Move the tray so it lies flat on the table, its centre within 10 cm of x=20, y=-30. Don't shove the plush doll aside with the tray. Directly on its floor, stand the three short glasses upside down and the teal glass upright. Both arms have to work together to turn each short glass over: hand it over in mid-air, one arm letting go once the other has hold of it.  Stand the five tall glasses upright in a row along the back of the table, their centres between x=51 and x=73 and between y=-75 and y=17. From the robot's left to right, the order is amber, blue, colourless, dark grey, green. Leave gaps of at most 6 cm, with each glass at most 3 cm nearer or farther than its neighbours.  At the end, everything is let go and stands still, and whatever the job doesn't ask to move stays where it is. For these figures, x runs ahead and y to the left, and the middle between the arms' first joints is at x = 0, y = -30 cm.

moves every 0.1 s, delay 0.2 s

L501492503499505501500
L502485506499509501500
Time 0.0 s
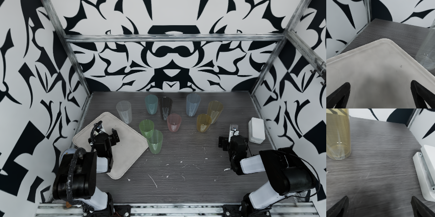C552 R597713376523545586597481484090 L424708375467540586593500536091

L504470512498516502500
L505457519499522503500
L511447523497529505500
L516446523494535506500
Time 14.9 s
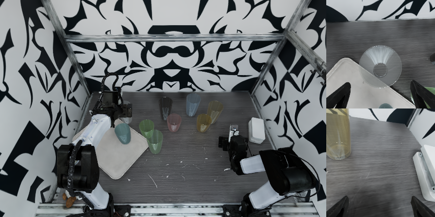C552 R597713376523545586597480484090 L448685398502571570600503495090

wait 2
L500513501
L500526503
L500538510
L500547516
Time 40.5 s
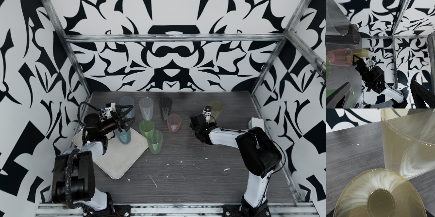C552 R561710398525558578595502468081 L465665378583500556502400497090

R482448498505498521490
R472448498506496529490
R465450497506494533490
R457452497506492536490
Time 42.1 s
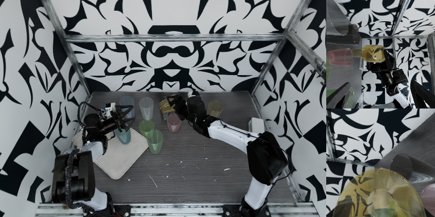C552 R511673400441529575542591497081 L465665378583500556502400497090

R450475486500484531490
R458476486501486528490
R463477486501488525490
R475476488502491519490
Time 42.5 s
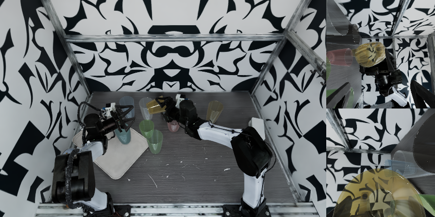C552 R495675398425514564517599497081 L465665378583500556502400497090

R485476491503494513490
R493476494504496509490
R496478496504497507490
R496482496503498506490
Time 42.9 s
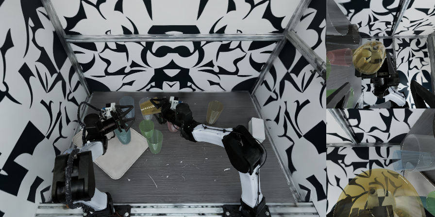C552 R488675396420506559504600496081 L465665378583500556502400497090

R497485496503498505490
R497487496502498504490
R497491496502498502490
R498494497
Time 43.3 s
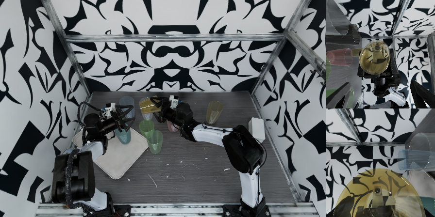C552 R487671396419501558499600498081 L465665378583500556502400497090

R499497498
R500498499
hold
hold
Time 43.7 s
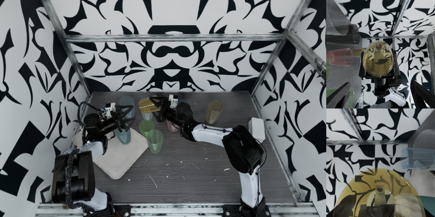C552 R486670395418499557498600499081 L465665378583500556502400497090

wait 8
L506500506
L512501511500499500500
L520501519
L522501527501497499500
L520499530501496499500
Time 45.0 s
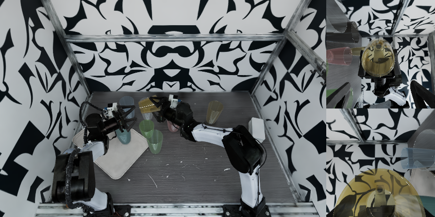C552 R486670395418499557498600499081 L467665377584500555502400497090

L518498529502495499500
L513495525502495499500
L511494523502496499500
L505495518502496500500
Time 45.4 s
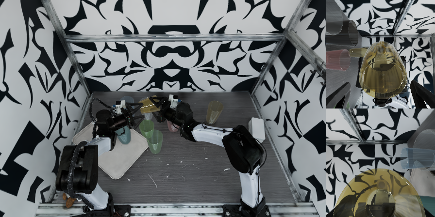C552 R486670395418499557498600499081 L476667383584500554501400499090

R500498500 L501496514501497500500
R500498500 L499498510501497500500
L498499509
L499500508
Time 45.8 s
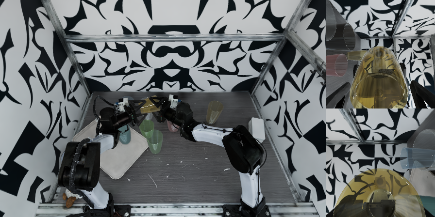C552 R486670395418499557498600499081 L479666386583499555501400497090

L499500508
L499500507
L500499504
L500499502
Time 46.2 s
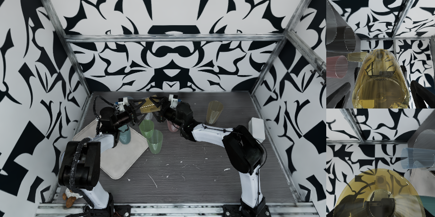C552 R486670395418499557498600500081 L478666388582499557501400497090

hold
hold
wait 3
L500500500500500500460
L500499500500500500460
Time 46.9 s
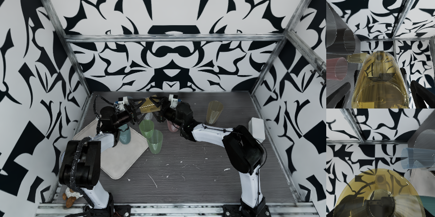C552 R486670395418499557498600500081 L478666389582499557501400497090

R500499500 L500499500500500500473
L500499500500500500475
L500499500500500500475
L500499499500500500475
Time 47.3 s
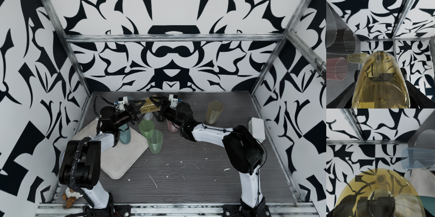C552 R486670395418499557498600500081 L478666389582499557501400497070

R500500500500500500514
R501500499500500500509
R501500499500500500508
hold
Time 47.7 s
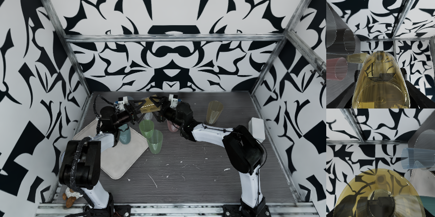C552 R486669395418498557498600500085 L478666389582499557501400497070

R508503497
R516503494
R531504487 L493499500502499502490
R541504483 L486499502504498505490
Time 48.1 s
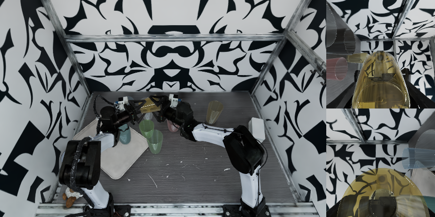C552 R487669395418498557498600500089 L478666389582499557501400497070

R542505483505498493500 L473497503507496510490
R536504483510495487500 L462494503510494514490
R524508479514491479500 L448488502513491520490
R517520474515488471500 L443485499515490525490
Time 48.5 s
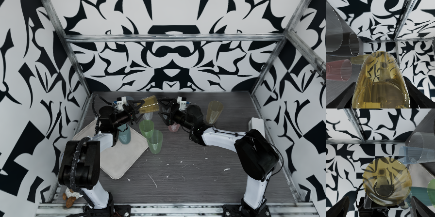C552 R498667389418500557501600502089 L474667390580502560507400495070

R510532471515487466500 L437488494514488529490
R508540470514487463500 L433495490511487532490
R506544469513488462500 L431506486505486533490
R506545469513488462500 L430513484500486534490
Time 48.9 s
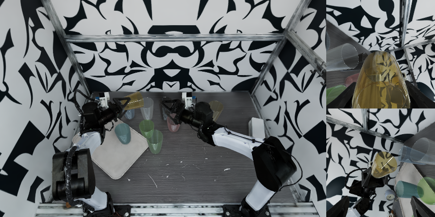C552 R503661382413507549521595524089 L456662390569511572532407484070

R503543468514487462500 L432522481492487534490
R500539468515487462500 L434528478486488534490
R500534471516488463500 L441534475480492532490
R501533473517489463500 L447539472475495531490
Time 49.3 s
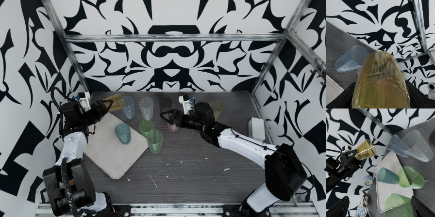C552 R503666373413528542546578543089 L434663387548529582563423491070

R502534475517489463500 L455544473471499529490
R502535476517490463500 L459551473467501526490
R502536479516491464500 L465554472465503524490
R502536482515491465500 L468552471465504524490
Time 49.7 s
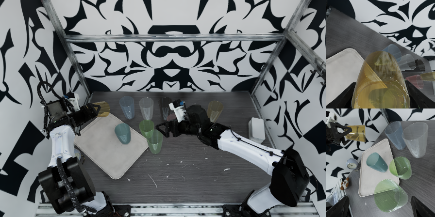C552 R500669363420546538559550563089 L418670383528557577584447509070

R503535489514493468500 L473547472466505523490
R502537494512494470500 L476544474467506522490
R499544500508496475500 L481539477470507520490
R496550504505498479500 L486536480472508518490
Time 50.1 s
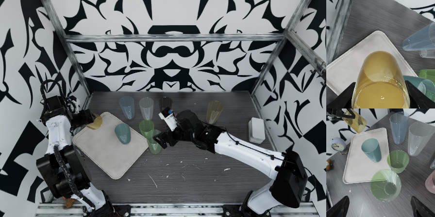C552 R497672356430559540561520577089 L408684379512583554595474519070

R499544505501500484500 L489534482478507514490
R501533505500501489500 L490533485482505511490
R502524503499501493500 L492533487488503507490
R501520502498501494500 L495535490491501503490
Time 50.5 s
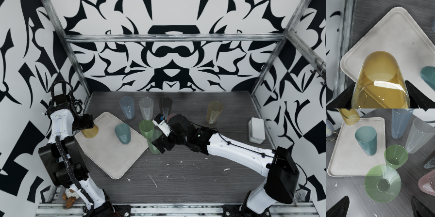C552 R495679355438567542560505580089 L404694375499594533599496514070

R501520502497501495500 L499529492494500500490
R501520501497501495500 L500520495496500499490
R501519501497501496500 L500512496
R501514500497501497500 L501510496
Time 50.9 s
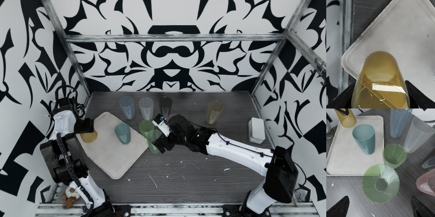C552 R495680356440567543560503580089 L402701373495596526599501512070

R501508499 L501510495497499499490
R501504499 L502510495497499498490
R501502499 L502509495497499498490
L501507496
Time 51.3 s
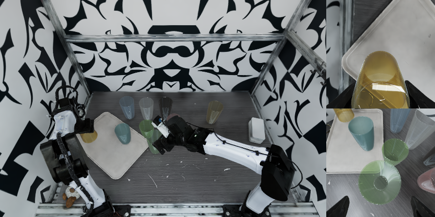C552 R496684356442570542561502580089 L402702374495596527599502512070

L501505497
L501502498
hold
hold
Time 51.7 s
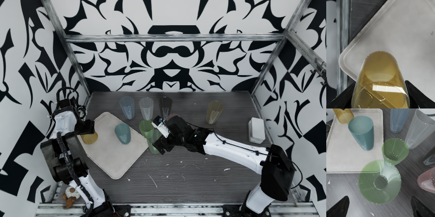C552 R496684356443570542561502580089 L402703373496597525599501512070

hold
R499514500 L500505499498499500490
R498526501 L500510498497499500490
R491537505 L500515498496499499490
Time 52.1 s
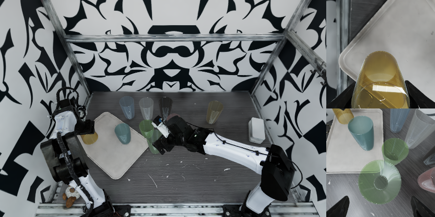C552 R496684356443570542561503579089 L402704373496597525599501512070

R484541510 L500516499496500499490
R477528516503499502500 L499513501
R474515518504499504500 L499509501
R476501517504499505500 L499505502
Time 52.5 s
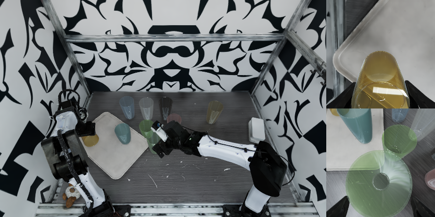C552 R494697357445574540561503579089 L403708372498598520599500512070

R476489517505499506500 L499505501
R481484513505499506500 L499505501500500501521
R487486509504499504500 L500505500500500501521
R492490505503499503500 L500505500500500501518
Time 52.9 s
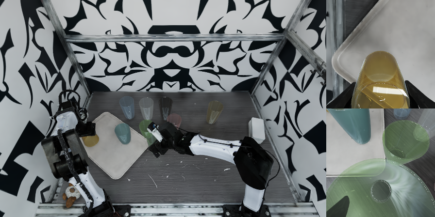C552 R489703361445574540561503579089 L402709372497598521599500512071

R494492503503499502500 L500503501
R495493503502499502467 L499495502
R495493503502499502467 L500489500
R495493504502500502476 L501478498
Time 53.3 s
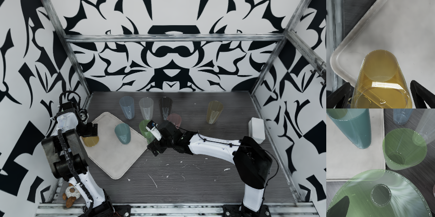C552 R488701361444572540561503579089 L402710372497598520599501512089

R495494503502500502476 L501468497
R496486503502500502476 L501459498
R497480502 L501455496
R500468503 L502454494
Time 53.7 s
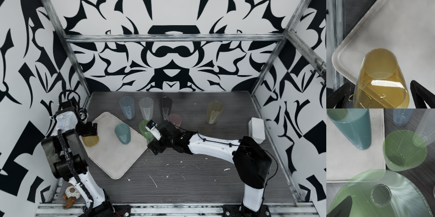C552 R487701362444572541561503579080 L402707372497598519599500512089

R505461501 L503455492
R516452505502504499490 L502465492
R526443509504507498490 L502475492
R540434520506511498490 L502483493
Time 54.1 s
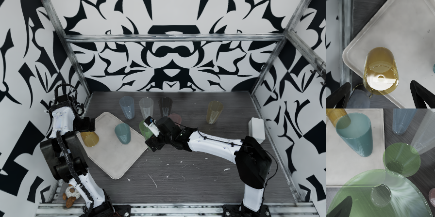C552 R485694363442570542561503579080 L402698372497598520599501512089

R550430530507514498490 L501485495
R561436540507516497490 L500484497
R566445544506516496490 L500485499
R566457546504515496490 L500488501
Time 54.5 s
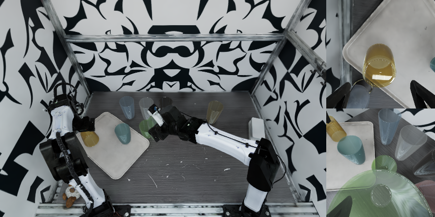C552 R493675370446567551568499574080 L403696371498598518599500512089

R564465547503514496490 L500495500
R561476552502513497490
R556488556500512498490 L500502500
R547515559497511498490 L500502500
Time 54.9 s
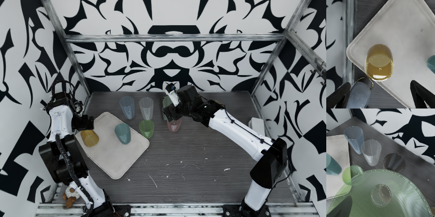C552 R511660388456563564580494560080 L403692371496598521599501512089

R539537558493509498490 L500502500
R526553547491507500490 L500502500
R516555539491505502490 L500502500
R507550527493504504490 L500502500
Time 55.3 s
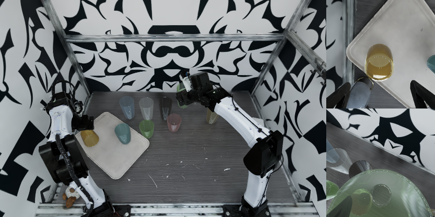C552 R526660406466563570587493548080 L403692370496598521599501512089

R502545521495505506490
R500538514497504506490 L500502500
R501539509497504505490
R502537506498502504490
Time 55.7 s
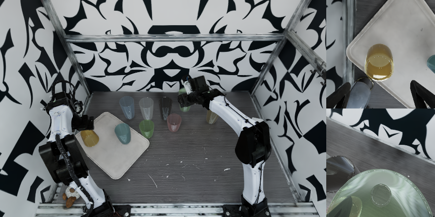C552 R531681417471570565590497544080 L403692370496598521599501512089

R503534505498502503490
R503522504499502503490
R504512503500502503490
R505506502500502503490
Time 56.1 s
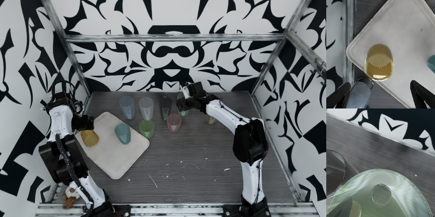C552 R530690418470571563590500543080 L403692370496598521599501512089

R505505501
R506504500
R506505500
R506504499
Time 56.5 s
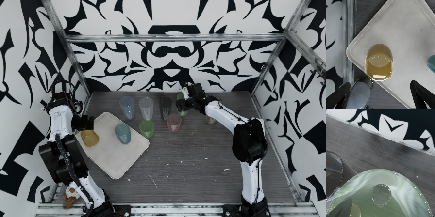C552 R529692419470570564591500542080 L403692370496598521599501512089

R504502499
hold
R499497499
R499496499
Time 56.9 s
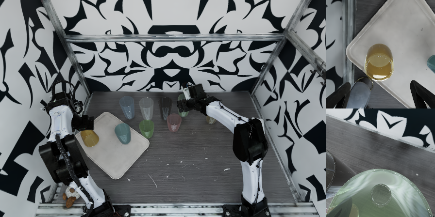C552 R531694419470571564591502541080 L403692370496598521599501512089

R499496500
R499497500
R499497499
R499497500
R500497500
R500497500
R500497500
R500503499
R501510498499500500490
R502517497
R502520497498500500490
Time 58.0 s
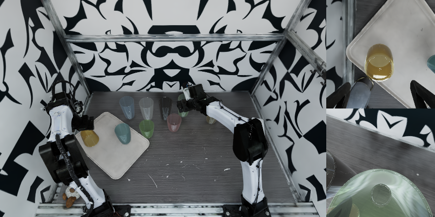C552 R531695419470571563591502541080 L403692370496598521599501512089

R500518498
R499515500
R499511502
R499509502
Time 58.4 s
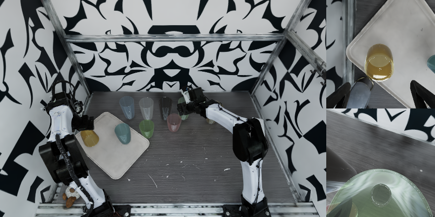C552 R532700418470572562591503541080 L403692370496598521599501512089

R499508501499500500514
R500509500498500500510
R500510500498500500509
R500511499
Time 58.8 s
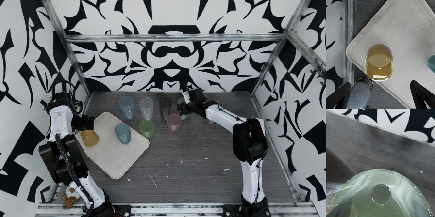C552 R531700418469571563591503541085 L403692370496598521599501512089

R502505495
R505499492
R507491487
R509481483
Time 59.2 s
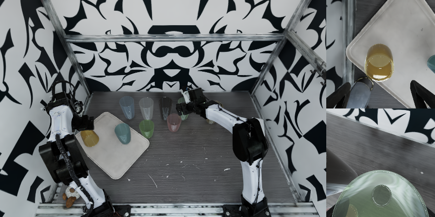C552 R531700418469571563591503541089 L403692370496598521599501512089

R510468479499499499500
R510459478
R505456474499495498500
R500458469498493496500
